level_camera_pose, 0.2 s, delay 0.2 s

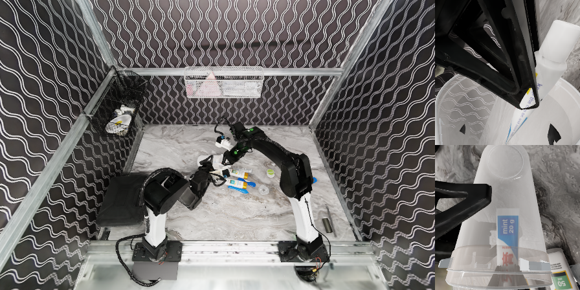R 37 771 501, -56 82 -10, 55 46 70, 11. L -15 788 515, 36 16 92, 37 88 -29, 76. Camera 886, 0 78 63, 100 0 0
R509693375444582490555546570011 L496697379536516592537588471076

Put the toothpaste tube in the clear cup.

R509693375444582490555546570024 L496697379536516592537588471069
